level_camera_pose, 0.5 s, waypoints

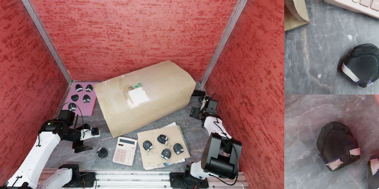R 391 776 481, 22 76 61, 94 0 -33, 90. L -271 743 289, 46 88 14, 16 8 -98, 82. Camera 878, 1 77 64, 100 -1 0
R598694370522576561594500467090 L432686322546588514516508402082

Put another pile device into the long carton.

R599691372524574563594500465091 L434684313540592496492499400082
